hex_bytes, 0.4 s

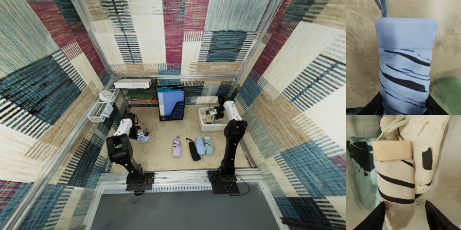R 402 757 597, 1 99 16, -4 -16 99, 62. L -315 795 405, 0 100 -1, -16 -1 -99, 48. Camera 889, -1 78 63, 100 1 0

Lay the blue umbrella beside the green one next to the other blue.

8DF73A5A6738806A834E88008008008008008009F7
